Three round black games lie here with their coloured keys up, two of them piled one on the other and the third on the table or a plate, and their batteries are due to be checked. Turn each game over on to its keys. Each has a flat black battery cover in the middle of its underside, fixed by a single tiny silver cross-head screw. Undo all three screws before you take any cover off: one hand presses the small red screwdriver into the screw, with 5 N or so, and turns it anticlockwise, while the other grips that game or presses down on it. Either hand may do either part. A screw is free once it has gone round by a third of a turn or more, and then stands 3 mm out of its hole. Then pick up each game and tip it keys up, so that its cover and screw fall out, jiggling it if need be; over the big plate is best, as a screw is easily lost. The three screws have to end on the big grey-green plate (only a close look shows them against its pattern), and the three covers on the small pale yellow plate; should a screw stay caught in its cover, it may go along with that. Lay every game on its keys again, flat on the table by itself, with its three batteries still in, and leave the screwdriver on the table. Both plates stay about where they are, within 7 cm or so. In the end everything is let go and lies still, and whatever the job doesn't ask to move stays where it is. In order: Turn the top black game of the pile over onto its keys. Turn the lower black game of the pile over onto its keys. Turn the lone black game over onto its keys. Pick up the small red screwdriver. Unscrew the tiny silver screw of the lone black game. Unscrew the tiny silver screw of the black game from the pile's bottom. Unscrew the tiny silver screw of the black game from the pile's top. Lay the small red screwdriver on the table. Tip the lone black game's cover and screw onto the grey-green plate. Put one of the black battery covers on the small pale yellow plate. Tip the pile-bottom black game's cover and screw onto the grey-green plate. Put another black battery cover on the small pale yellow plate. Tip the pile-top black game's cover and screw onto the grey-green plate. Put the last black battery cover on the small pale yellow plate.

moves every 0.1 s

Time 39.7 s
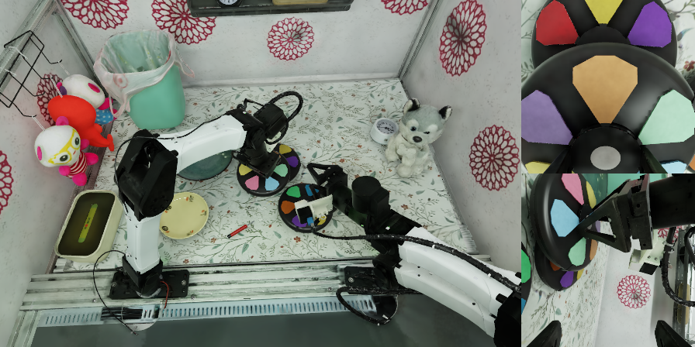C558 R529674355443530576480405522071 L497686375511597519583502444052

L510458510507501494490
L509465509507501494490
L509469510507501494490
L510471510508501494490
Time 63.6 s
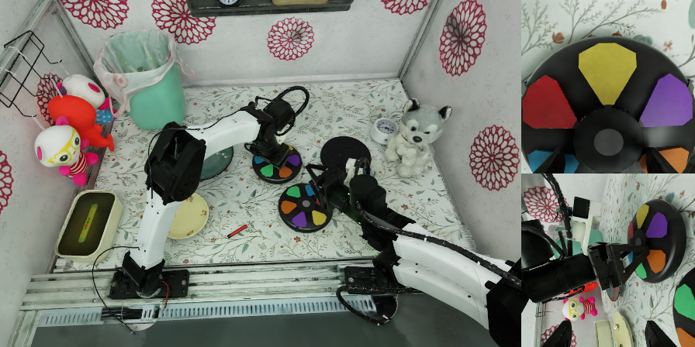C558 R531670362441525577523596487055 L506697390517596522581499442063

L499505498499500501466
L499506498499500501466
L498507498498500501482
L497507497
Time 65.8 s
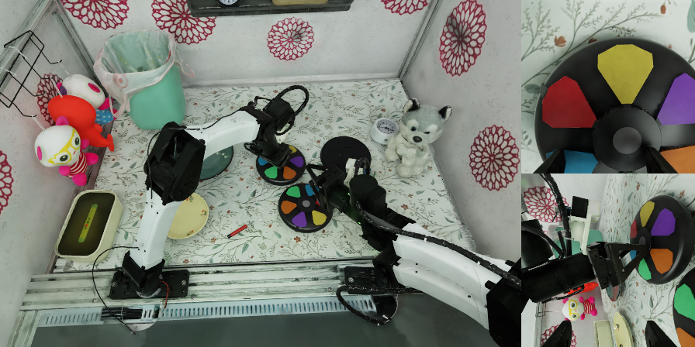C558 R531670362441525577523596487055 L506697391518596522581498442063

L499482498
L499475499
L501475502
L504475507504499498500
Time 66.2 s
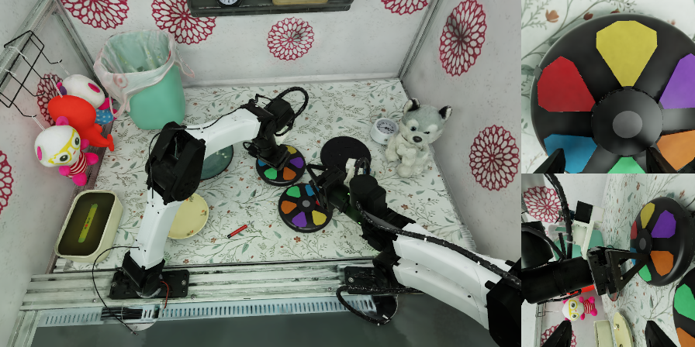C558 R531670362441525577523596487055 L504696387514598515581498442063

L507476510506499497500
L508476511507499496500
L509477512507499496500
L509477513508500496500
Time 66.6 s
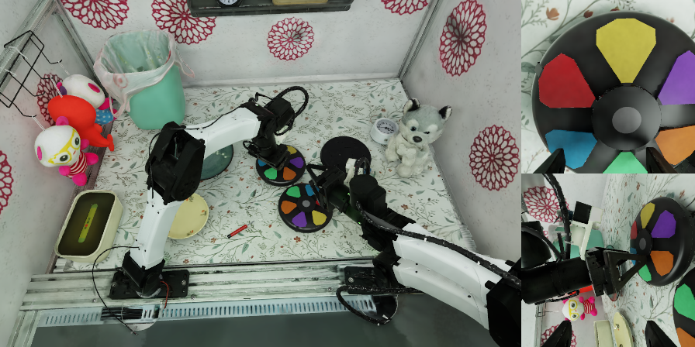C558 R531670362441525577523596487055 L504695387514598515581498442063

L508479511507500496500
L504485508506499498500
L503488506505499498500
L502488506504499498500
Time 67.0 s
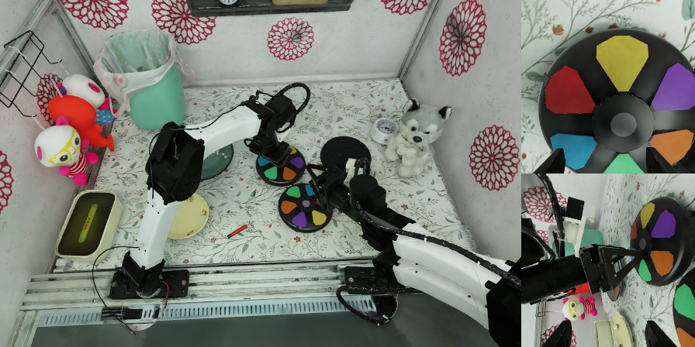C558 R531670362441525577523596487055 L505693389515597518581498442063

L502489505503499498500
L501490504503500498500
L501492502
L500494501
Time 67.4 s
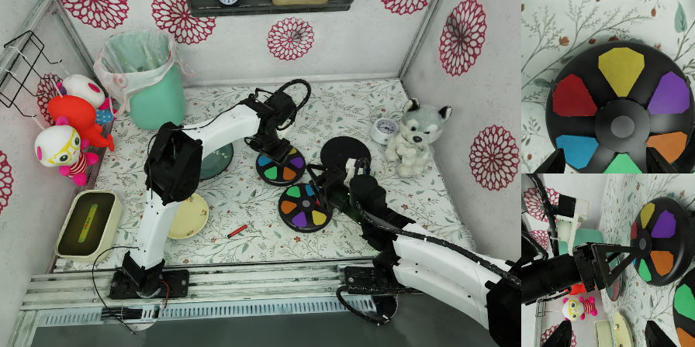C558 R531670362441525577523596487055 L506691390517596521581499442063

hold
L498503499
L498504498
L498504498
L499504498
L499504498
L499504498
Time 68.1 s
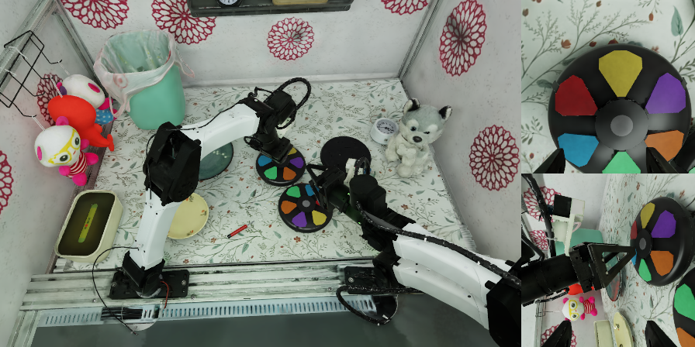C558 R531670362441525577523596487055 L506690390517596521581499442063

L499503499
L499502499
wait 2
L506504499500498502500
L512507498501497504500
L511507498501497504500
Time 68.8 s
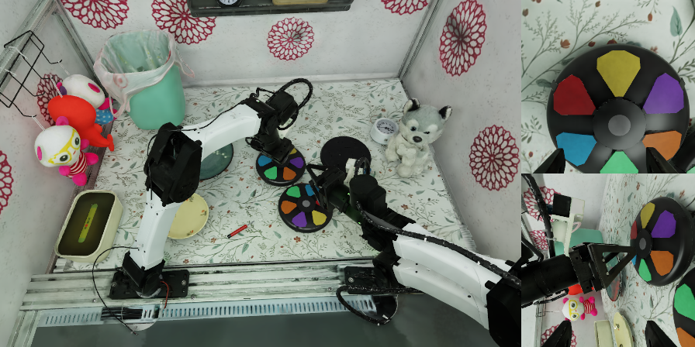C558 R531670362441525577523596487055 L508689389516596523582500442063

L510512498500497504500
L503519499498497504500
L501521501498497504500
L500521502498497503500
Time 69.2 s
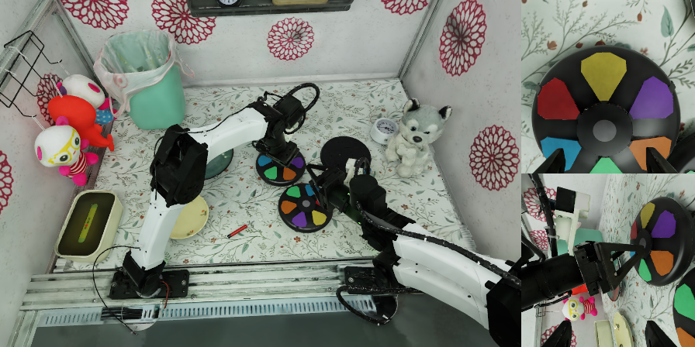C558 R531670362441525577523596487055 L510691388514596523582502442063

L500519502499498502500
L500520502
L500520502
L500520501499498502500
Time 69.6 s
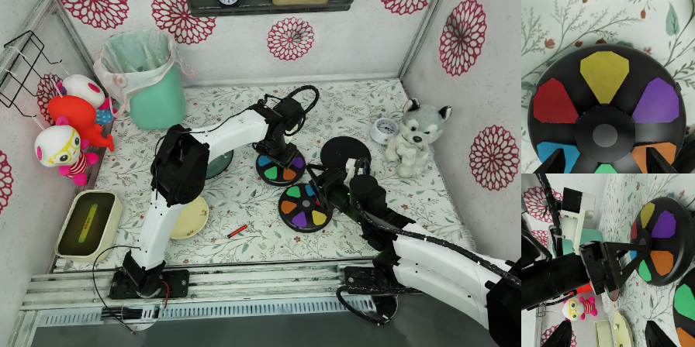C558 R531670362441525577523596487055 L510693388514596524582502443063

L500521502
L499521501499498502500
L498519501498498503500
L499517501498499502500
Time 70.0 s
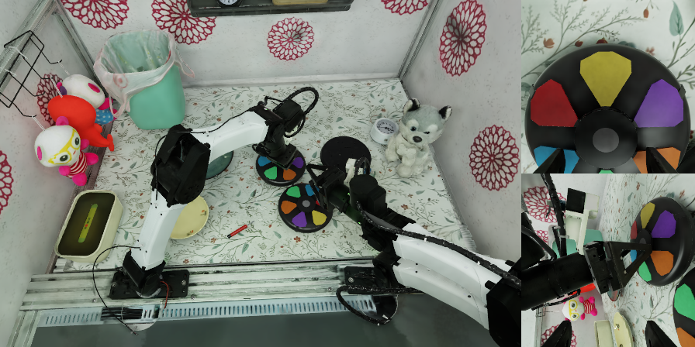C558 R531670362441525577523596487055 L510695388514596524582502443063

L499515502498499502500
L499515501498499502500
L500515501498499502500
L500512501
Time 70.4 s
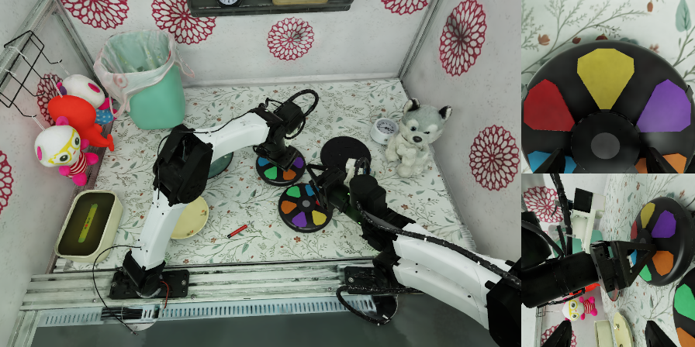C558 R531670362441525577523596487055 L510697388513596523583502444063

L500506501
L500506501
L500506500
L499506500
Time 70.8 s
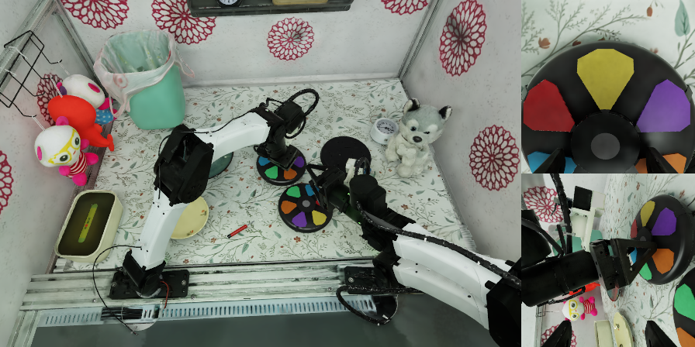C558 R531670362441525577523596487055 L510697389513596523583502444063

L498506499
L498506499
L498506498
L498506498499500502466
L498506498499500502466
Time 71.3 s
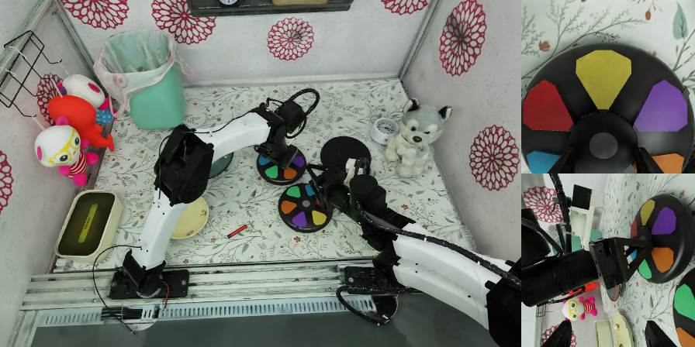C558 R531670362441525577523596487055 L511696389514596524583502444039

L497507497499500502482
L495506496498500503500
L495506496498500503500
L495506496498500503500
L495506497498500503500
L495506497498500502500
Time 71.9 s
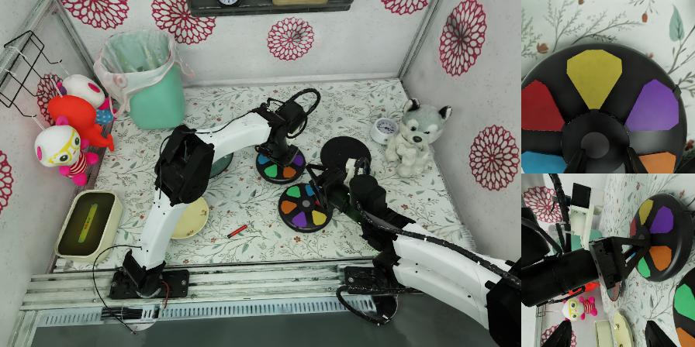C558 R531670362441525577523596487055 L511696389514596524583502444030

L495506497
L495506496
L495506497
L495506496
L495506496
L495506497
L495506497498500502533
L495506496498500502533
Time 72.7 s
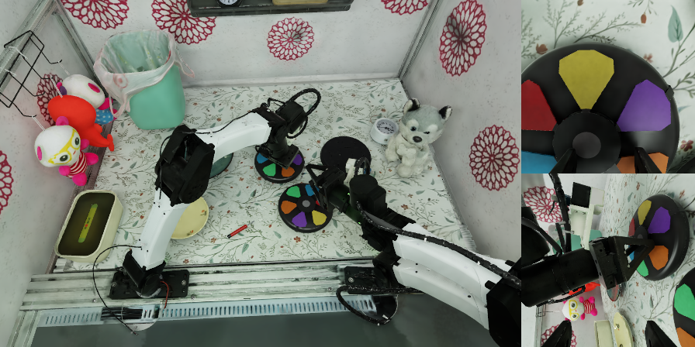C558 R531670362441525577523596487055 L512696389514596524583502444054

L494506496498500503518
L493506496498500503500
L494506496498500503500
L494505496498500502500
L494497497
L495489497
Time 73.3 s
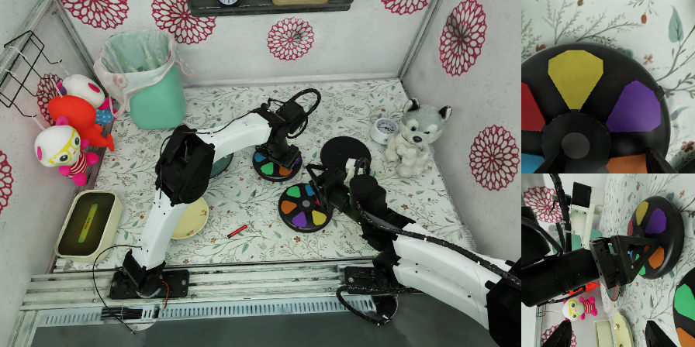C558 R531670362441525577523596487055 L512697389514596524583502444063

L495482497
L495476497
L499476500
L502476504502500498500
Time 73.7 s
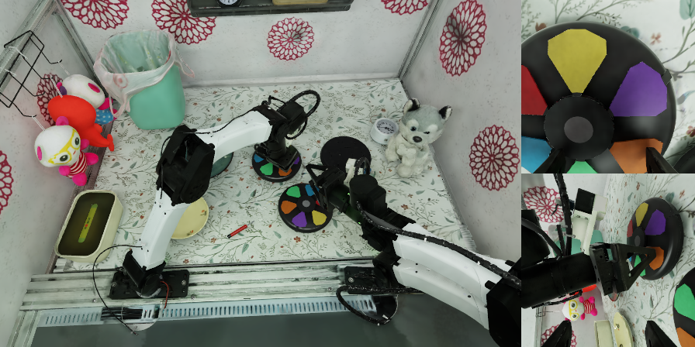C558 R531670362441525577523596487055 L509696387508598520583504444063

L505477506503500496500
L506479507504500496500
L507479508504500495500
L508479508505500495500
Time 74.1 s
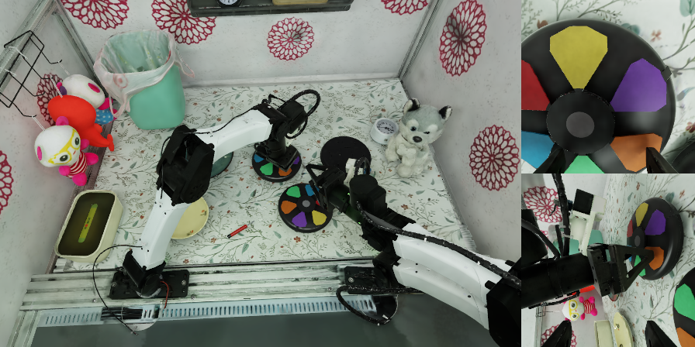C558 R531670362441525577523596487055 L509695387508598519583504444063

L507481508505500495500
L504485505503500496500
L504487504503500497500
L504487504503500497500
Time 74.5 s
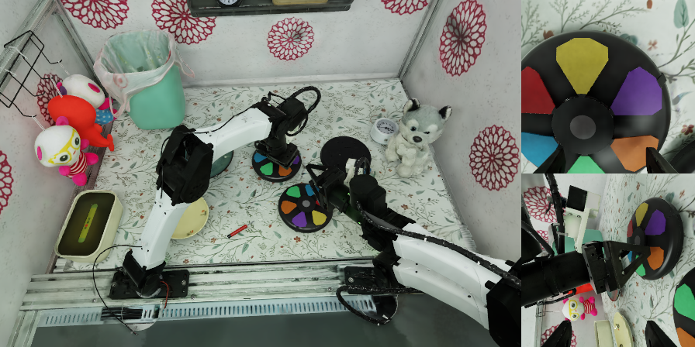C558 R531670362441525577523596487055 L510693388509597521583504444063

L503489503503500497500
L502491501
L501493500
L500496499
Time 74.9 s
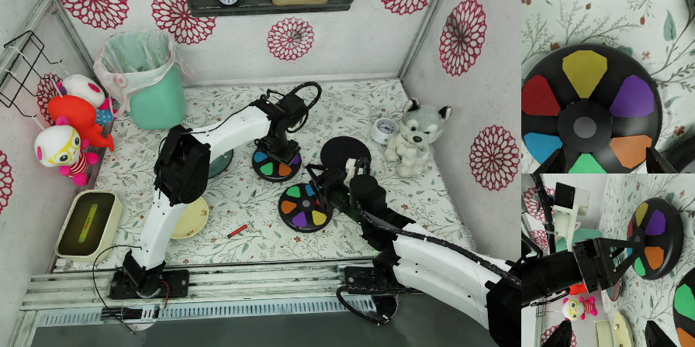C558 R531670362441525577523596487055 L511690389513596524583503444063

L499502498
L498506498
L498506498
L499504498
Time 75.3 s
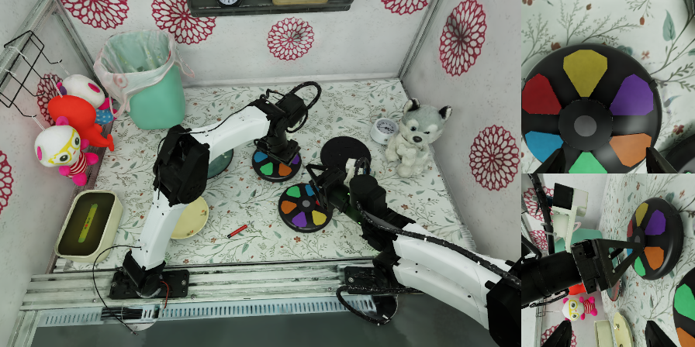C558 R531670362441525577523596487055 L510690388512596523583503444063

L499503499
L499503499
L500502499
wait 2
L495503506498500499500
L491505512497500498500
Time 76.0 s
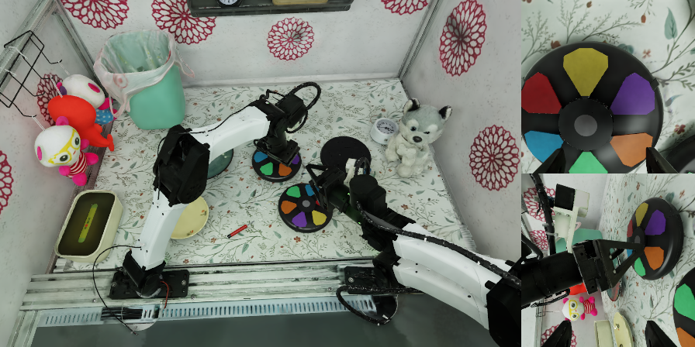C558 R531670362441525577523596487055 L510690389512597523583503444063

L491505511497500498500
L493509510497501498500
L498512506497503497500
L502515502498504498500
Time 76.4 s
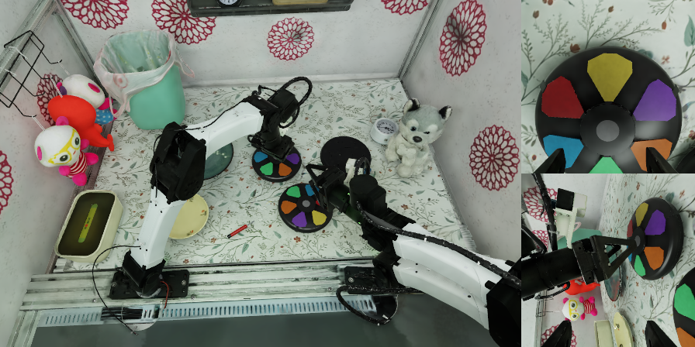C558 R531670362441525577523596487055 L506691392513597522584501446063

L502518500497503498500
L503517500498503499500
L503516500498503499500
L503515501498502499500
